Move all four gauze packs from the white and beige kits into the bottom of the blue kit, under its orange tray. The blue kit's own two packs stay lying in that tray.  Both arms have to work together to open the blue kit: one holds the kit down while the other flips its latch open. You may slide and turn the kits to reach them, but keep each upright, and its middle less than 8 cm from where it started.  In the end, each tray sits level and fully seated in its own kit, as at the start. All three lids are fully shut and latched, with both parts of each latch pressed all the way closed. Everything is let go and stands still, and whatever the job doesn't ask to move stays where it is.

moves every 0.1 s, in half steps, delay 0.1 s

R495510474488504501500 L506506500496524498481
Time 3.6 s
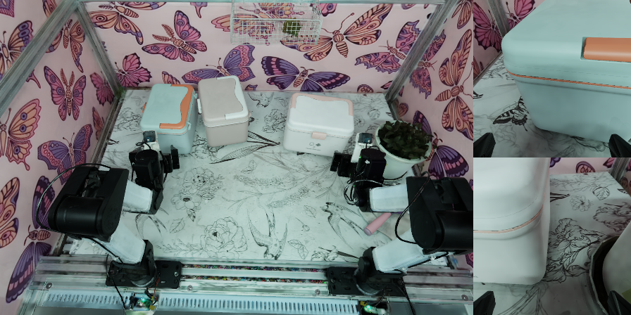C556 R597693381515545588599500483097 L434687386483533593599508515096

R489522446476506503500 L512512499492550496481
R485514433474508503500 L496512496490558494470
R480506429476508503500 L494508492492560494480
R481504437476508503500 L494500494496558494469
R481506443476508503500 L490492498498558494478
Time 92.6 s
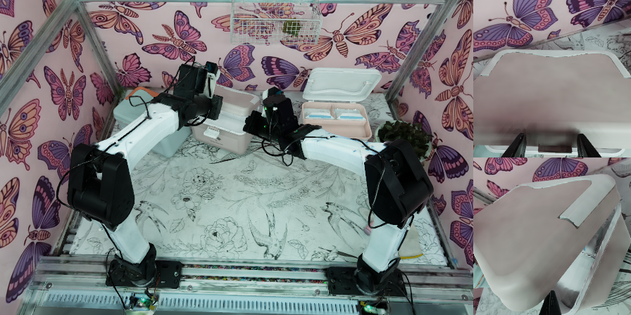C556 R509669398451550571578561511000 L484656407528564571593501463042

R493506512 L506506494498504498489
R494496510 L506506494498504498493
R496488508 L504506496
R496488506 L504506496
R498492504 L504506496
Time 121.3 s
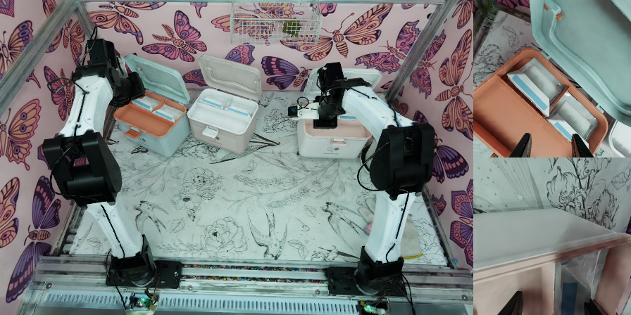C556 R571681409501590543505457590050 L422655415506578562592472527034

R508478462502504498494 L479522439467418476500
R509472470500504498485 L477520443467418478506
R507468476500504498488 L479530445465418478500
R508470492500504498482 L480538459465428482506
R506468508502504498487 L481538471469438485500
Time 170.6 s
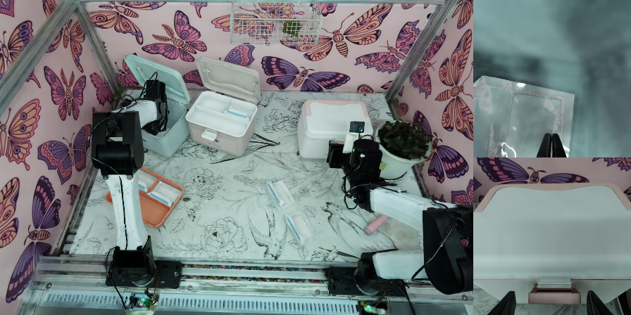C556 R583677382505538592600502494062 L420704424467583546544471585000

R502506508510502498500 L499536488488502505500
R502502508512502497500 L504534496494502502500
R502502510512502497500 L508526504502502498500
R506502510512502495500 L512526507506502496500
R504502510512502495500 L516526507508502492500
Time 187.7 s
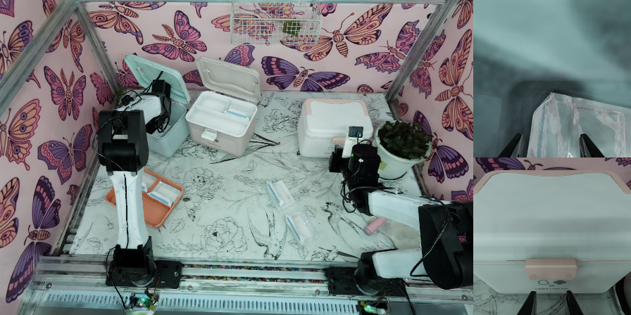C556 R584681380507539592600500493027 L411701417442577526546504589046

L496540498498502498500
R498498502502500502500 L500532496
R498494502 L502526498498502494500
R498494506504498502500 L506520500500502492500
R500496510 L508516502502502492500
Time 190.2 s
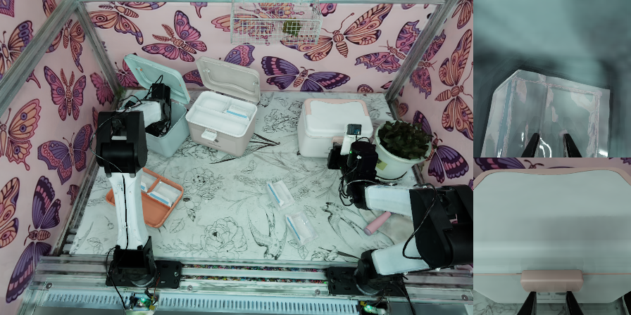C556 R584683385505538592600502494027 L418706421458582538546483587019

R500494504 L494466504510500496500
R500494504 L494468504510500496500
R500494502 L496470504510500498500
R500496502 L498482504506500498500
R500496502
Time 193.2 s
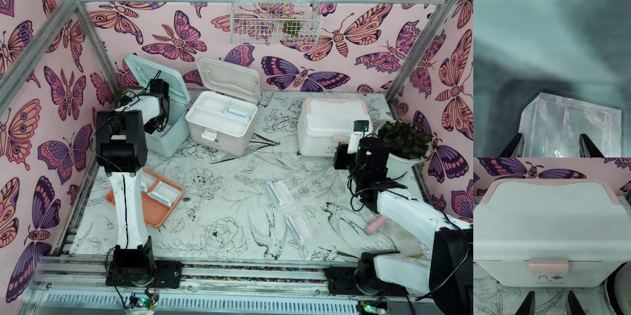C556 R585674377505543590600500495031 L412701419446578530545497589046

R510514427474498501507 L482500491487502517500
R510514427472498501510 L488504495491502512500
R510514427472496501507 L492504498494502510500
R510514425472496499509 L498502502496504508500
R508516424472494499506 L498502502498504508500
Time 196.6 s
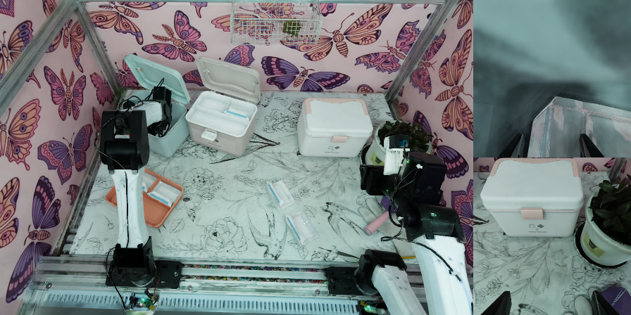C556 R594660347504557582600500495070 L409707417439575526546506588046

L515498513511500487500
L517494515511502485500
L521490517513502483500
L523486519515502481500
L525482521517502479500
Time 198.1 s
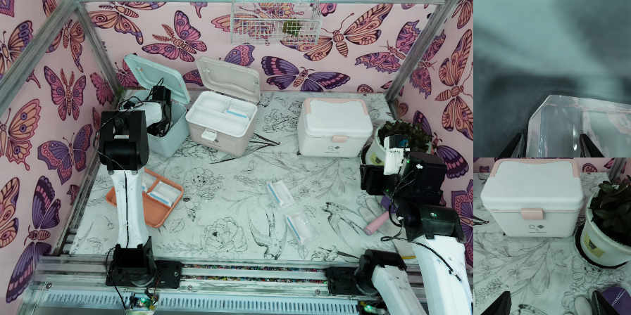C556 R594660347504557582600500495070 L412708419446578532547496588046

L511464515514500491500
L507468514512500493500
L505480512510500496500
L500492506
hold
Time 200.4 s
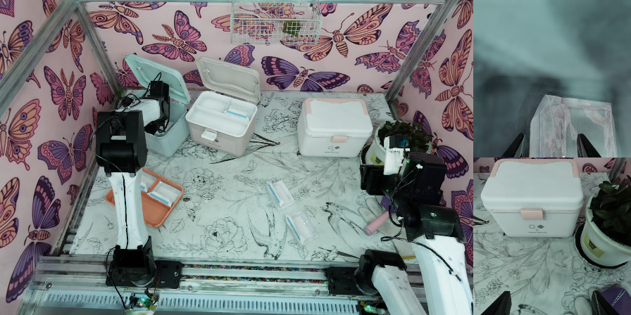C556 R594660347504557582600500495070 L414703422451578538546487588041

L516490509511502487490
L514488507511502487493
L514484507513502485489
L514476509515502485492
L514470509515502485489
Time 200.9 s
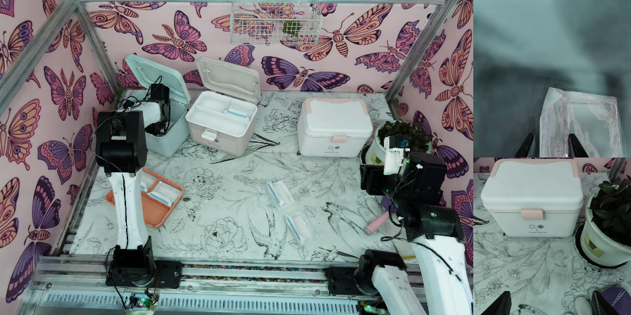C556 R594660347504557582600500495070 L416706421454580539546485587025

L510468508513502487493
L508468508513500489500
L504472508512500491500
L504472510510500494500
L502472510510500494500
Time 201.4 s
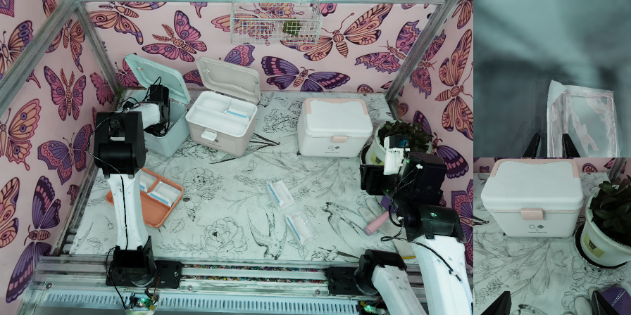C556 R594660347504557582600500495070 L417705420457580541546481587017

L502472510510500494500
L502472510510500494500
L500474508508500496500
L500484506506500496500
L500496502
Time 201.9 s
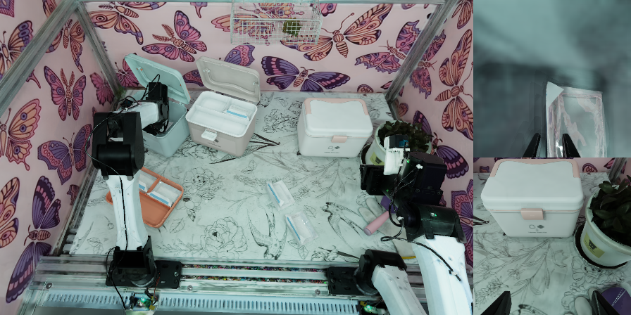C556 R594660347504557582600500495070 L417702422458580544546477586017

hold
L500504500
hold
hold
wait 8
L500502498498500500483
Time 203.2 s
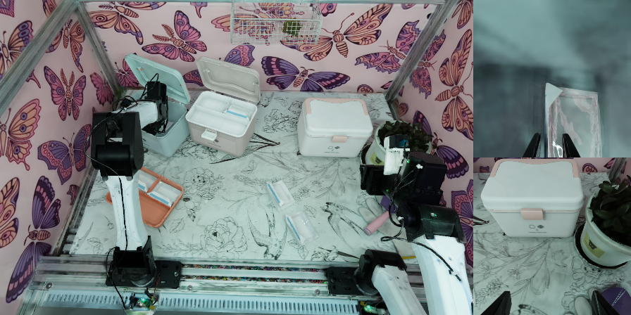C556 R594660347504557582600500495070 L417701422459580545546476585017

L500502500500500500483
hold
hold
hold
hold
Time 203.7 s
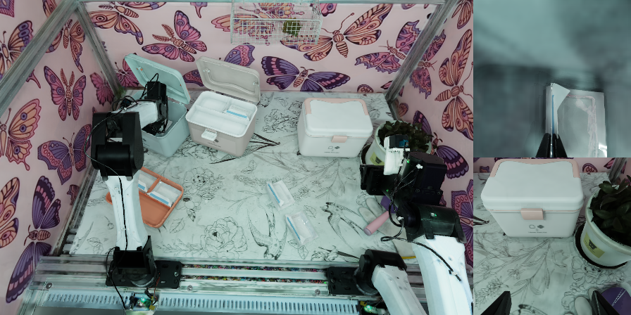C556 R594660347504557582600500495070 L417701422459580544546476586001

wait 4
L508488504504502492500
L516472509509506482500
L519452513515508475500
L519430515519508471500
L515412511521508469500
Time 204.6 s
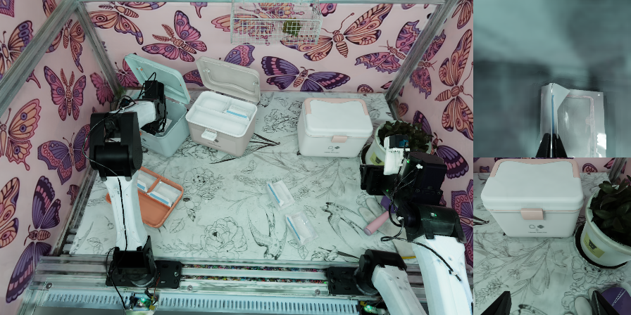C556 R594660347504557582600500495070 L418700423466581547545470584001

L512406507521508469500
L506396504521510469500
L500388504521510471500
L498388506521508475500
L496388508521506479500
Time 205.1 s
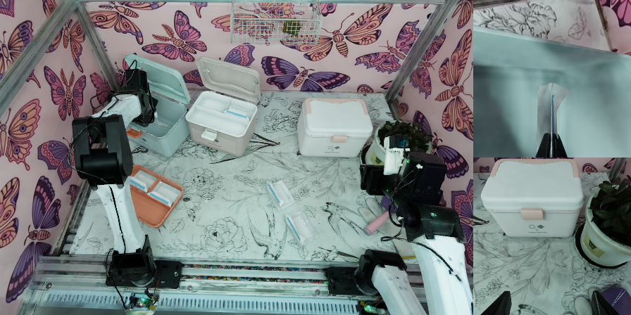C556 R594660347504557582600500495070 L417686424482580557541454579001

L500408506517506485500
L500426504513504489500
L504450502510504494500
L506462500508504496500
L506466500508502498500
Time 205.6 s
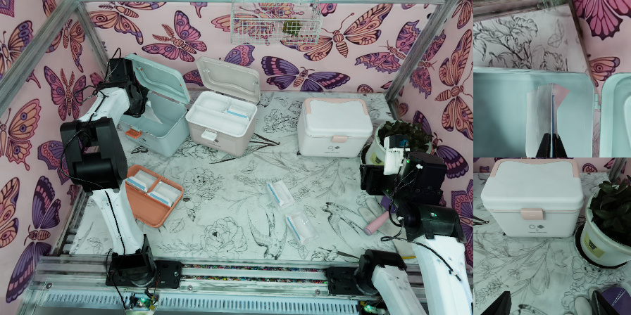C556 R594660347504557582600500495070 L415676425488577562538446575001

L504464502508502498500
L504464500508502500500
L504466500508502500500
L502468502506500500500
L502480502
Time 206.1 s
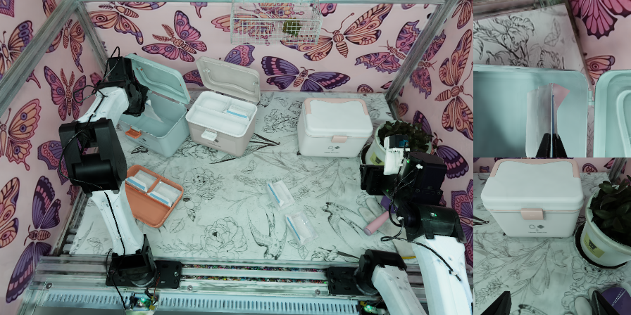C556 R594660347504557582600500495070 L416673425489576564538444573001

L500494502
hold
hold
hold
hold
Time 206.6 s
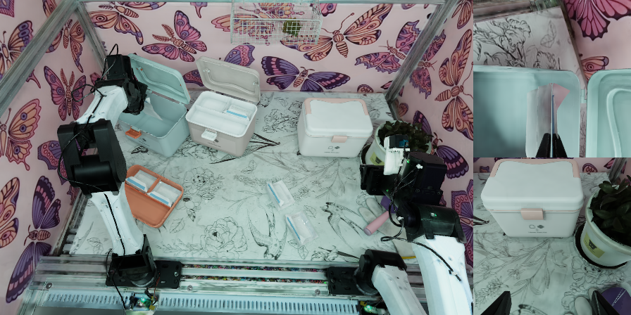C556 R594660347504557582600500495070 L416671425489575565538443573001

L503522514504500500500
L503544526508498502500
L503572524502498504500
L505604514490496506500
L498616500479494513500
L497618486471494517500
L495600480469494524500
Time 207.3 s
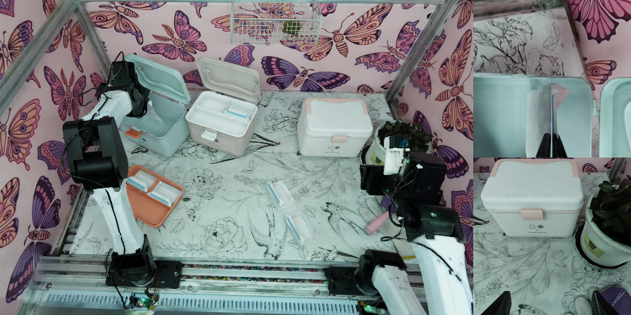C556 R594660347504557582600500495070 L415679427486575564538444574001

L491584476467494528500
L495578478469496528500
L501572484471500525500
L499566484475500519500
L497564482477500513500
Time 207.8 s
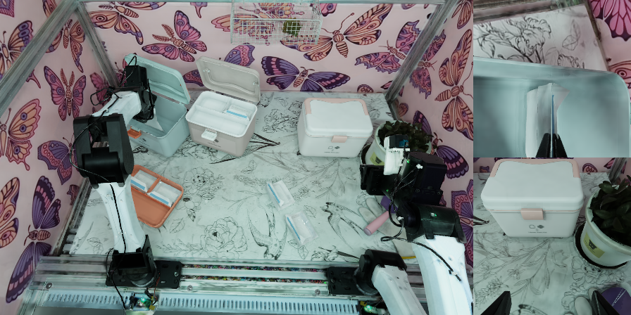C556 R594660347504557582600500495070 L416685426476579556541456580001

L493564478478500509500
L495562478478500507500
L497562478480502507500
L497562480480502507500
L497562480480502505500
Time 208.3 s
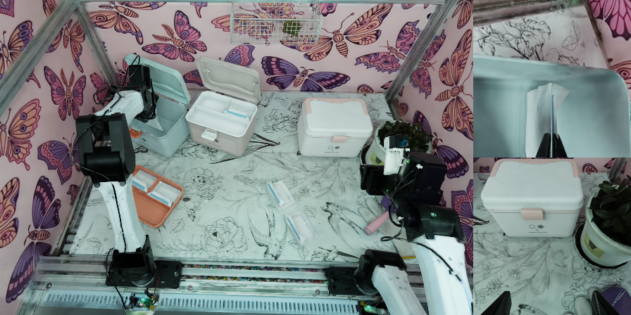C556 R594660347504557582600500495070 L416686427473579556543458580001

L495560478482500503500
L495560476482500503500
L495560476482498503500
L495560476482498503500
L495560476482498501515
L495560476482498501515
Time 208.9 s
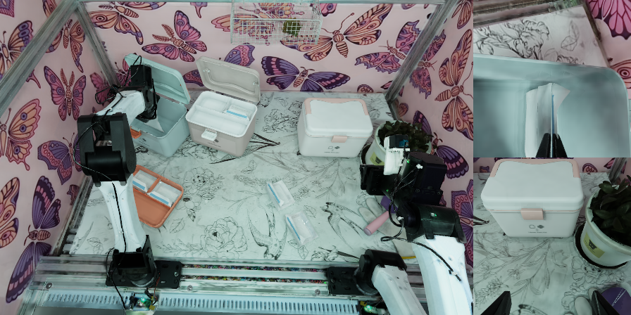C556 R594660347504557582600500495070 L417686427472578556544459580002

L495558476482500501511
L495524486492500500500
L494484502
L497468514510500502500
L505472512508502498515
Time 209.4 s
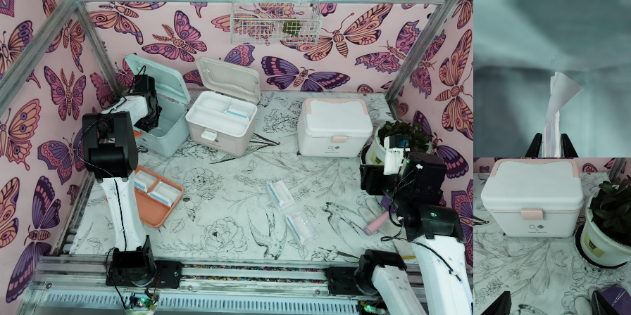C556 R594660347504557582600500495070 L416697422472585545544470585014

L512476509508504492515
L512444503511506485509
L512412499515508479500
L505376488519506475500
L503352482523506475500
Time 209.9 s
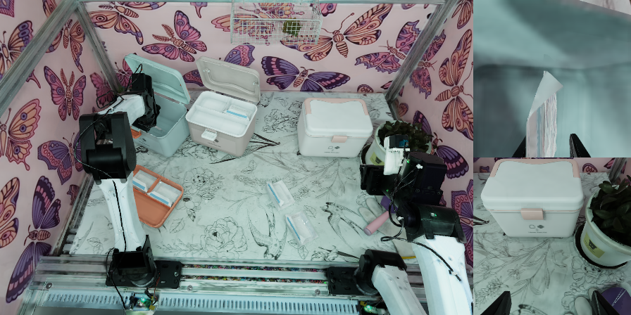C556 R594660347504557582600500495070 L416694421477585546543466584029

L497340476525502479500
L495340470527496481500
L538382454517494483500
L581424438507494484500
L625464432497498482500
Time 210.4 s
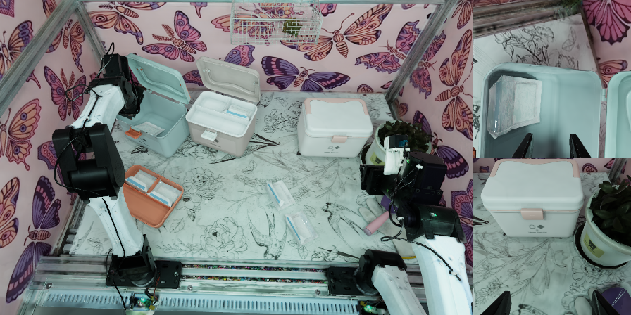C556 R594660347504557582600500495070 L414668415482580557537452579029

L651494431491500482500
L649500443489498483500
L638496451491494484500
L632488459493492484500
L634482463493492486500
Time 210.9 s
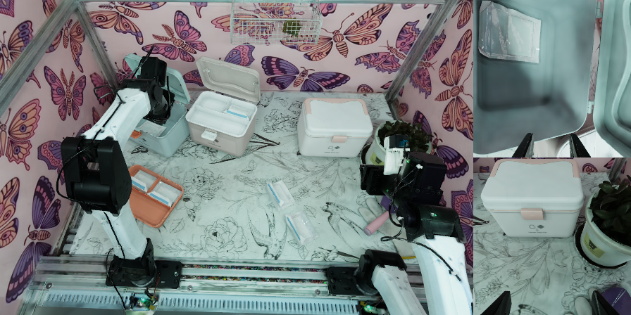C556 R594660347504557582600500495070 L443668405491584553538454580029

L635476469495492486500
L633480475493492486500
L635498485489492489508
L638510491486494491508
L628508504488496493517
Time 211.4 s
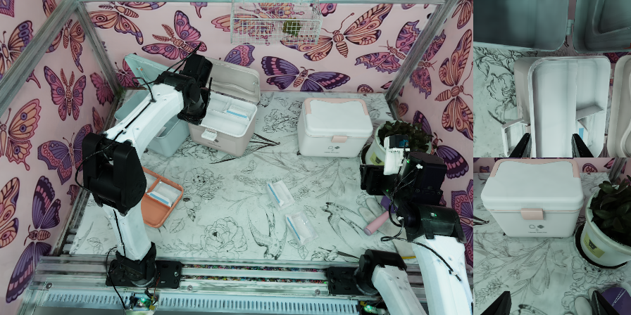C556 R594660347504557582600500495070 L472663401498586552536452580035

L613504513492498492513
L581500514496496494507
L561500511496496496500
L532504502496496498500
L516506497
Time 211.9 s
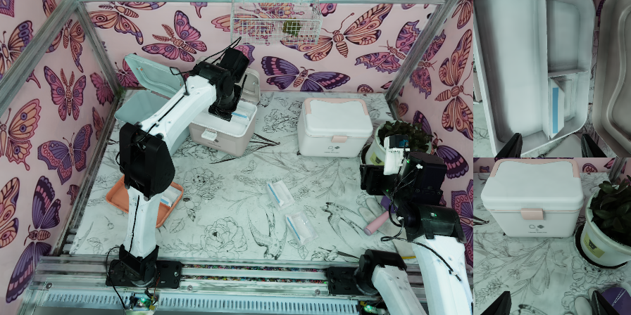C556 R594660347504557582600500495070 L492662406503586551535452580049

L508510490494498500500
L510508492
L510508492
L510506496
L506506496
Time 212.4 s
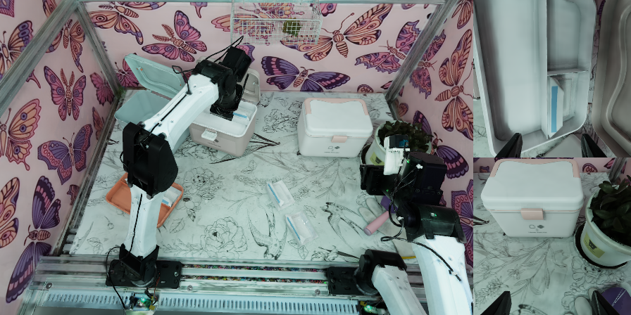C556 R594660347504557582600500495070 L493662405502587549534453581049

L504502500
hold
hold
hold
hold
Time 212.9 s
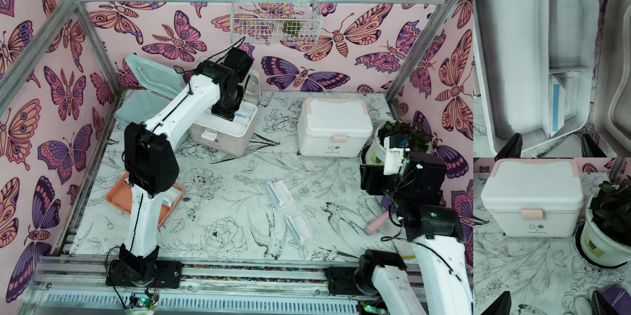C556 R594660347504557582600500495070 L494663405502587549534454582049

L516512503491510488500
L530524507485520479500
L527530521485518475500
L516530535487516477500
L515534551495510482500
L521540557501508488500
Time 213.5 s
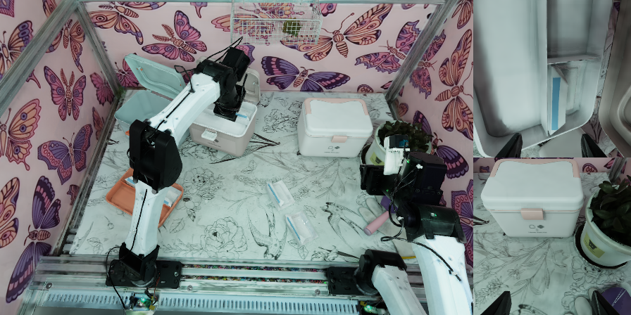C556 R594660347504557582600500495070 L497668408514590541534457583049

L522546543504506492500
L520546531504506494500
L509540516504504496500
L502542506500504498500
L498532498
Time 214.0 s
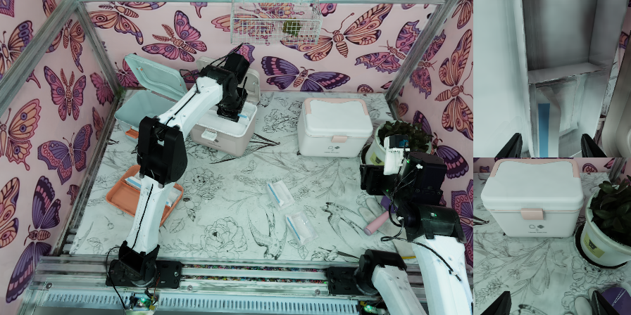C556 R594660347504557582600500495070 L500678413517590540534457583049

L498514500504504498500
L494500490504504496500
L489492479
L484492469500504500495
L480488461496504500495
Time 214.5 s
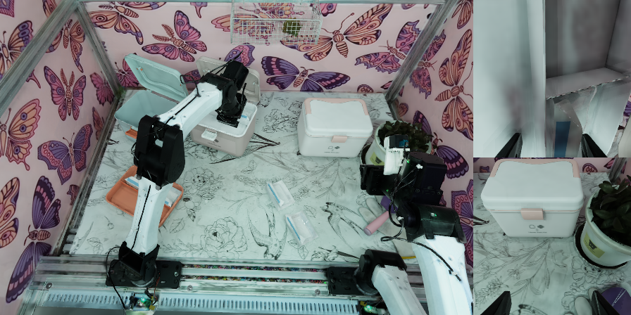C556 R594660347504557582600500495070 L499682412517590541534456583048

L482484467494504502484
L485478471494504502487
L493474486496504500481
L498468498498504500487
L498472498498504500493
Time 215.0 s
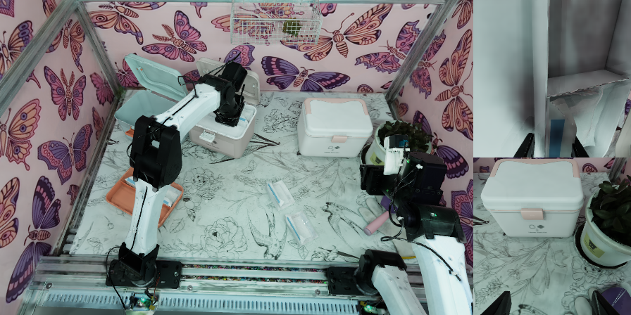C556 R594660347504557582600500495070 L498680411517590541534456583026

L496492494
L496510494
L496512494
L498512494
L498512494
L498510496
L498510496
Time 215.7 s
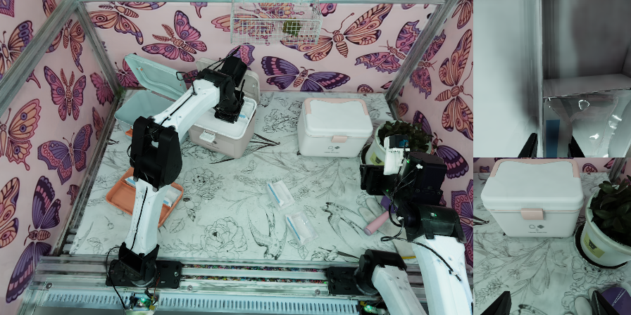C556 R594660347504557582600500495070 L498676411517590541535456582022

L498508496
L498506498
L496504498
L496504498
L498504500
L498502500
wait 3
L498500500500498500478
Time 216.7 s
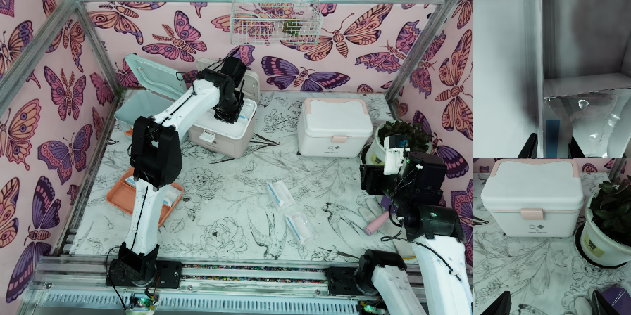C556 R594660347504557582600500495070 L498677410518590540536456583022

L500500500500498500478
L500500500502498500479
L498500500500498500480
L498502500500498500481
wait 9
L498500498
L498498496
L498496498
L498494500
L498494500
L500494500
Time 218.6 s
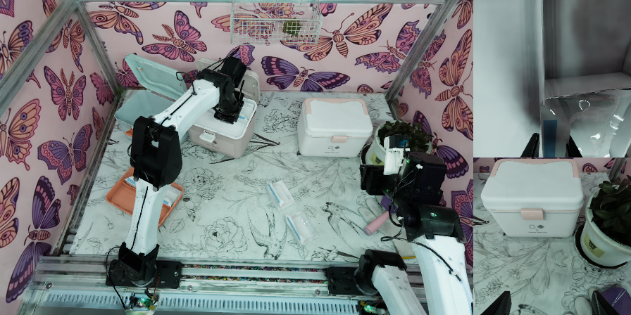C556 R594660347504557582600500495070 L498677410518590539537457582019

L500496500
L500496500
L500496500
L500496502
hold
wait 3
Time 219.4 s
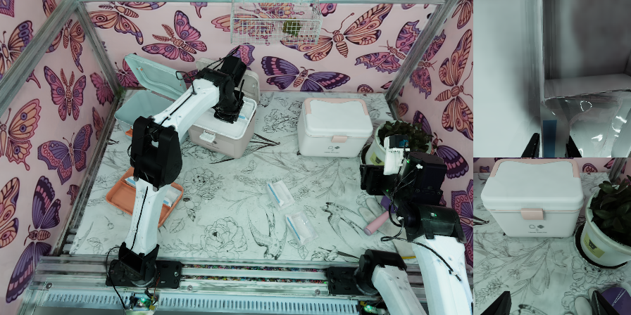C556 R594660347504557582600500495070 L498676410518590539536457583018

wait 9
L500502500500500500505
hold
hold
hold
hold
L500502500500500500506
hold
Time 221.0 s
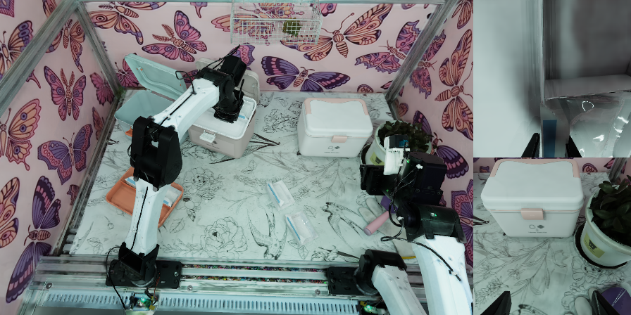C556 R594660347504557582600500495070 L498676410518590539536457583018

hold
hold
hold
L500502500500500500508
hold
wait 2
